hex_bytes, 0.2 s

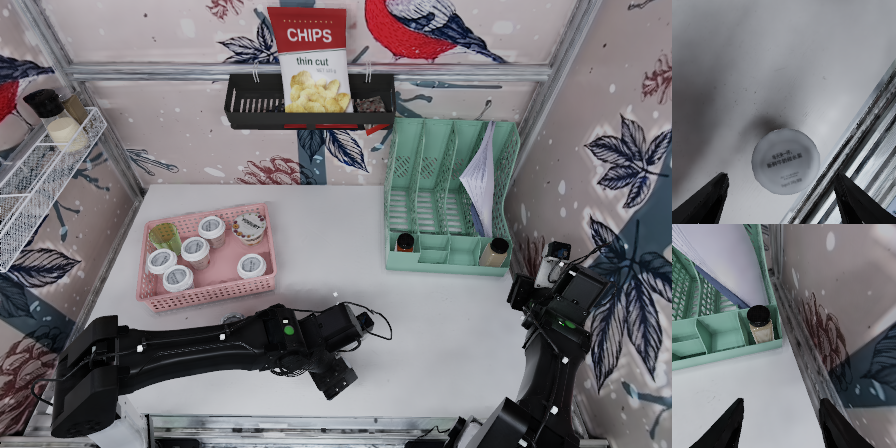R 416 691 408, 25 59 77, 95 0 -31, 54. L -1 763 267, 31 93 19, 53 0 -85, 79. Camera 877, 0 77 64, 100 0 0

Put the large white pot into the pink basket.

8008008008008008005D280D8198327FC8277EF000
